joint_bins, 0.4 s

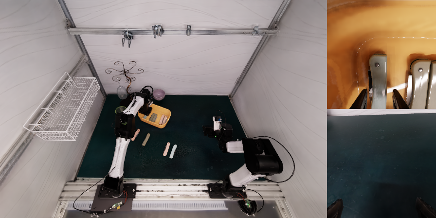R joints -2 92 25 37 -11 1, 386 -284 60, 85 17 -50, 14 -99 -10, 94. L joints -13 147 134 -66 0 11, 526 188 27, 18 -4 -98, -40 -91 -4, 35. Camera -121 56 872, 64 -1 -77, 0 -100 1

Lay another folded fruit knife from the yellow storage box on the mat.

128 128 128 128 128 128 255 128 127 127 129 128 128 96
